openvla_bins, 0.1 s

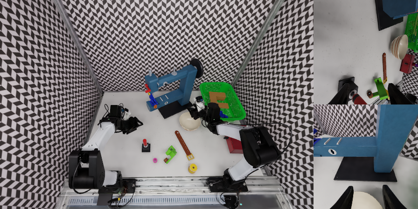R 236 17 916, -47 -41 78, 86 -40 32, 50. L -117 137 847, 61 18 77, 71 -54 -44, 57. Camera 884, -2 -63 -78

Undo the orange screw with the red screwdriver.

121 129 126 128 128 128 137 129 128 126 127 126 132 162
